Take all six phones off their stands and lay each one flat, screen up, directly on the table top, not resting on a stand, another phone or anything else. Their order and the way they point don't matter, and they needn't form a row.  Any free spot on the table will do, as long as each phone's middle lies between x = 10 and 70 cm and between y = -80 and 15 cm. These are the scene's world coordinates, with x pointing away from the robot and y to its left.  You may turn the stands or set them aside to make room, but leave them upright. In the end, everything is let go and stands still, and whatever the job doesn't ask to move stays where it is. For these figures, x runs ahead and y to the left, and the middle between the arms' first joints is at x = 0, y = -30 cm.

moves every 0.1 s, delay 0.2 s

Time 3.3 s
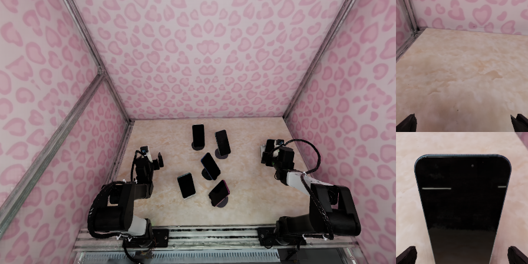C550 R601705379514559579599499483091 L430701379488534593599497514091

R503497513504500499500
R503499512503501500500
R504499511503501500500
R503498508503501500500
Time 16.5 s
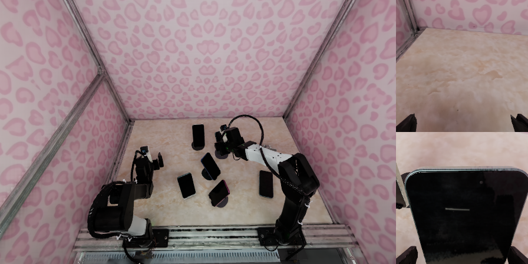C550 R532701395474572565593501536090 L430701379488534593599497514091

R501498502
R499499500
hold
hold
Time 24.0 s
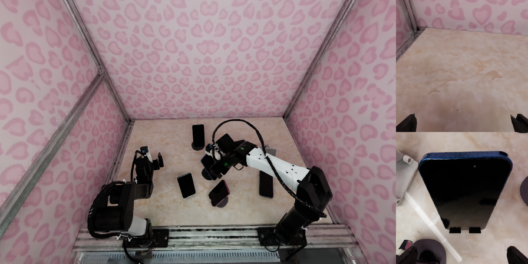C550 R520695353466592521563505578089 L430701379488534593599497514091

R498492504503500503500
R499497503
R499500502
hold
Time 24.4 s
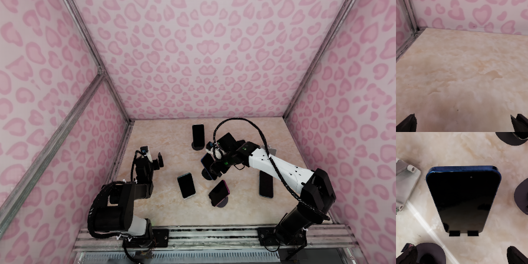C550 R519691355463589526563504578089 L430701379488534593599497514091

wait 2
R498504502501500500500
R496507503503500501500
R493516506504501501500
R492522508505501501500
R491518508504501501500
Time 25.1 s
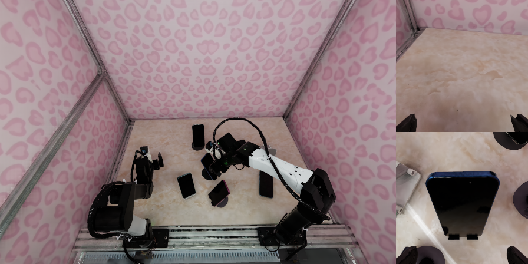C550 R519692356462588527563503578089 L430701379488534593599497514091

R489517509503500501500
R489518509
R491521507
R493521504
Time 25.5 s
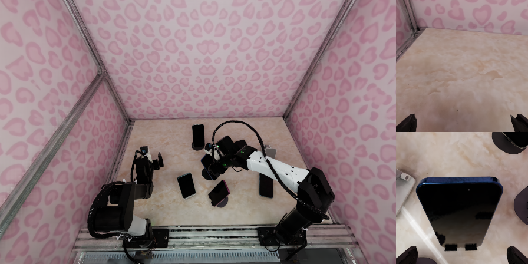C550 R517695358460586531563502577089 L430701379488534593599497514091

R494519503
R494516502
R494516501
R495517501
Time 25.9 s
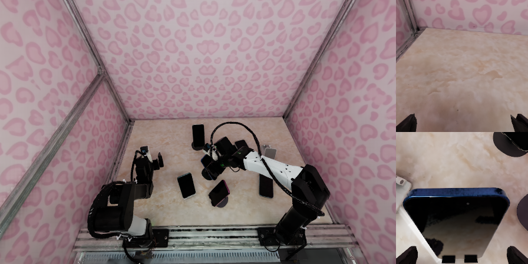C550 R515699359460586531563501577089 L430701379488534593599497514091

R495517501
R497516500
R498513499
R499511498
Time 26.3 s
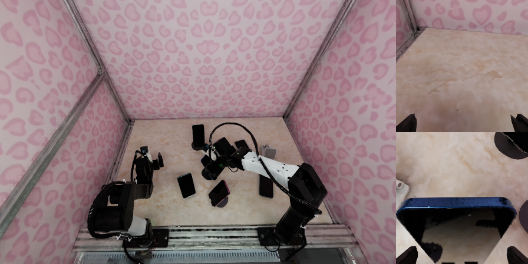C550 R514701360459586532563501578089 L430701379488534593599497514091

R499511498
R499511497
R499511497498501497500
R500510497
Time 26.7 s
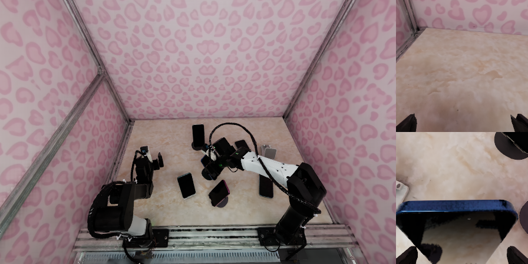C550 R513701361459586532563501577089 L430701379488534593599497514091

R500507499
R501502500
hold
hold
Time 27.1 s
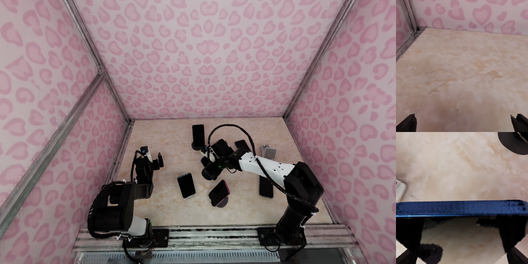C550 R513704360461587531564501577089 L430701379488534593599497514091

hold
R500500500500500500470
R500500499500500500470
R500500499500499500483
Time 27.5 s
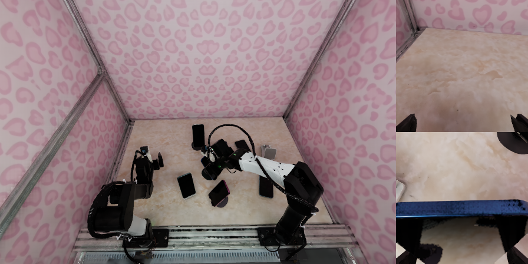C550 R513704360462587531564501577083 L430701379488534593599497514091

R500500499500499500489
R500500500500499500489
R500500500500499500489
R496490503501499501490
R493480507503499502490
R488467511503500503490
R483455516504500504490
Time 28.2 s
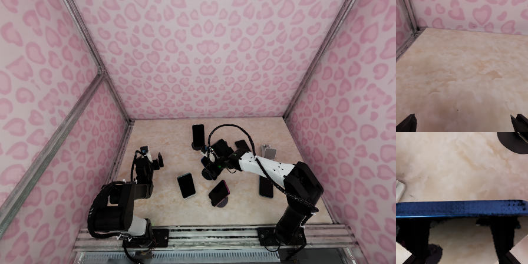C550 R513704360462587531564501577071 L430701379488534593599497514091

R495455513499504501490
R512462505492509497490
R545476489480517491490
R571485478472522487490
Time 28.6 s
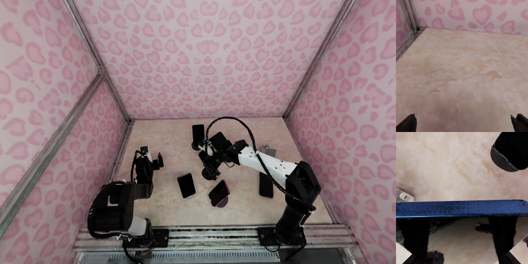C550 R510693363461586532564501576071 L430701379488534593599497514091

R585497474469527486490
R586502469470528487490
R575510465472527489490
R565515464475526491490
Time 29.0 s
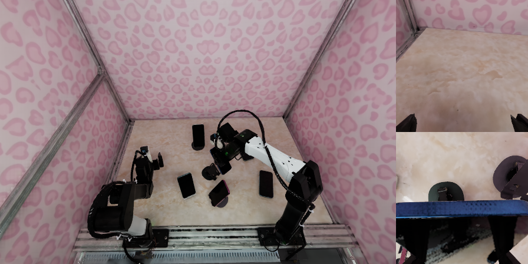C550 R525689362476595520578507563071 L430701379488534593599497514091

R555525462476526491490
R548532461476527491490
R535537463476527491490
R527542465475527491490
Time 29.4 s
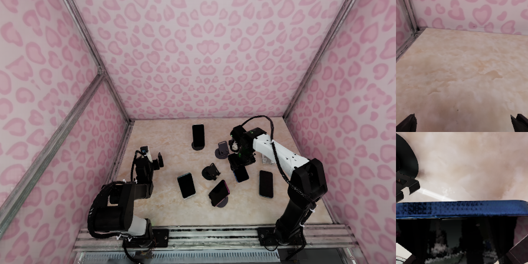C550 R550699354494600496594508533071 L430701379488534593599497514091

R515542473477523492490
R507540479478519493490
R502531488487512496490
R501525493493506499490
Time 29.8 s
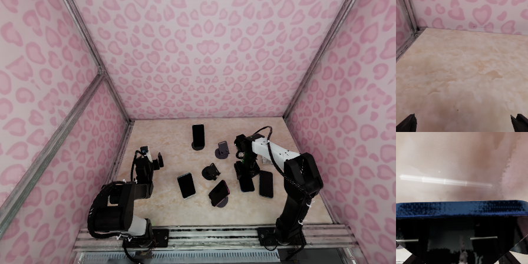C550 R558711346500597477599503511071 L430701379488534593599497514091

R503517493496504500490
R504512491495503499490
R504507490494502499490
R504503489494502499490
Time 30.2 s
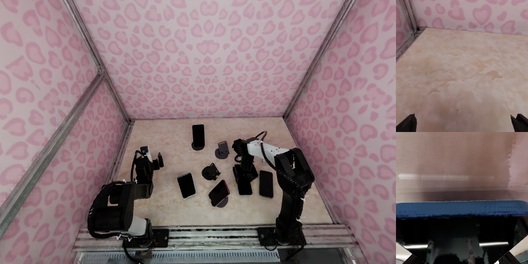C550 R558721346501596470600500504071 L430701379488534593599497514091

R504501490494502500490
R504501490494502500490
R504501490494502499490
R504501490495502499490
R504500490495501499490
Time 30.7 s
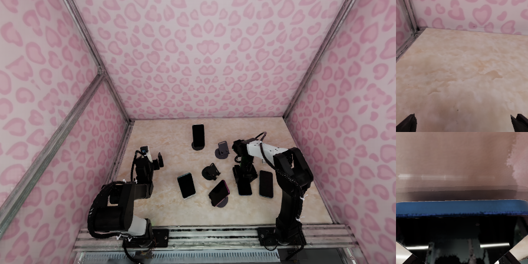C550 R558722345501595470600500503071 L430701379488534593599497514091

R503500492496501500490
R502499494497501500490
R502499495
R501499495
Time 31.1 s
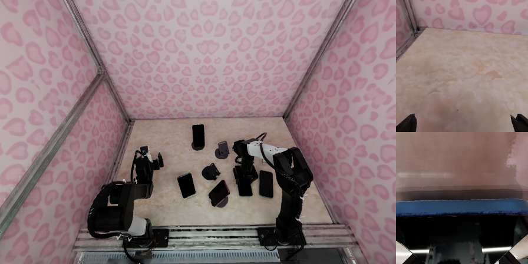C550 R559723344501595468600499502071 L430701379488534593599497514091

R501499496
R501499497
R500499499
hold
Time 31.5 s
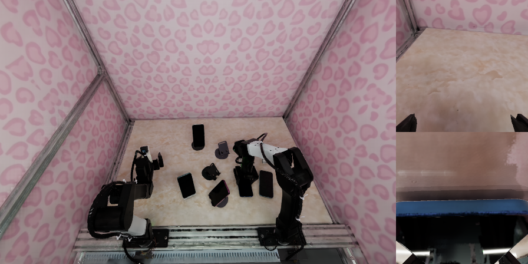C550 R559723343501594466600499502071 L430701379488534593599497514091

hold
hold
R500500501500500500520
R500500501500500500520
R500500501501500500515
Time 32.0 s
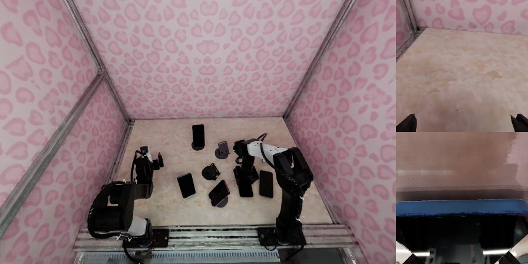C550 R559723343501594465600499501073 L430701379488534593599497514091

R500500502
R500500503
R500500503
R501494499500500499500 L502504499497498500500
R502488496498500499500 L505508498494496500500
R503477495498499499500 L517506501490497501500
R503467496498498499500 L529500505487498502500
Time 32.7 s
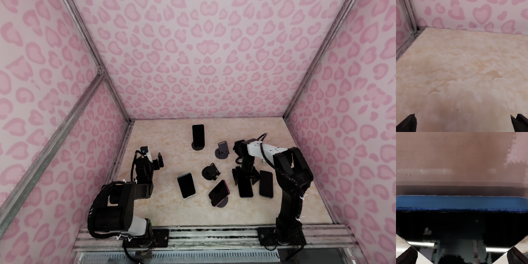C550 R559722342501593464600499501090 L431702378488535593599497514091

R511458504501498500500 L542486512487499502500
R521453509503498500500 L548479515487499502500
R532457513504499500500 L553480516488498502500
R539463514504499500500 L554484516488498502500
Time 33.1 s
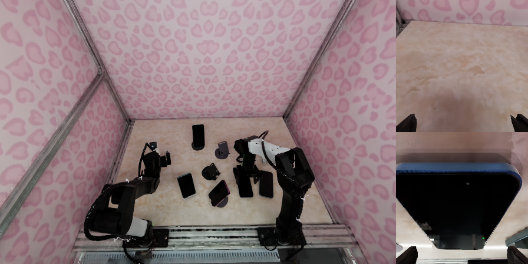C550 R560716342502592461600498501090 L444699383491543590599499510091

R532474512504499500500 L557495515489496502500
R523481510504499500500 L558503514491496502500
R511486506504497500500 L559508511493495503500
R504488504504496500500 L560508511496495503500
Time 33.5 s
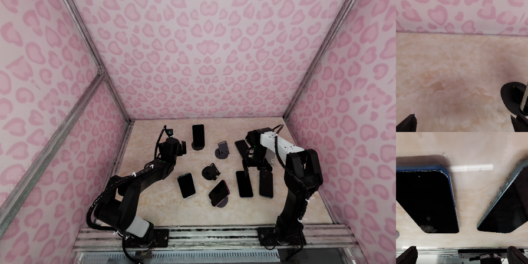C550 R571707347499593464600499496090 L466689391496548588600498505091

R501489503504497500500 L555506510498495503500
R501489503504497499500 L549505509499495502500
R501489503504497499500 L533503507499496502500
R501491503503498500500 L521502505500497502500
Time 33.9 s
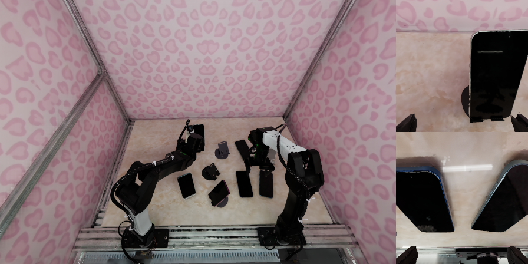C550 R573707347499593464600499496090 L487691396498550586600498503091

R500494502 L507502502499496502500
L500502501499496503500
L498502500499497503500
L497503500499497503500
